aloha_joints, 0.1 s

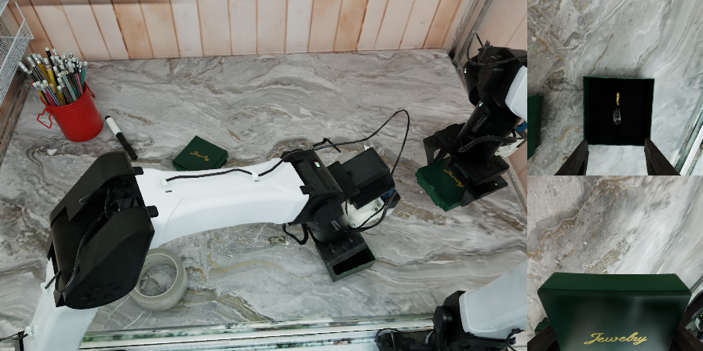R joints -10 86 70 -73 0 59, 253 -350 136, 0 0 -100, -93 -36 0, 84. L joints -68 123 98 -47 1 0, 178 -150 77, 10 -31 -95, -94 -35 1, 50. Camera -110 1 719, 56 -4 -83, -6 -100 1
[-1.190, 2.138, 1.713, -0.816, 0.021, 0.005, 0.53, -0.175, 1.504, 1.220, -1.274, 0.004, 1.029, 0.90]

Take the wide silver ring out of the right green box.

[-1.196, 2.139, 1.715, -0.857, 0.004, 0.005, 0.44, -0.176, 1.504, 1.220, -1.274, 0.004, 1.029, 0.85]
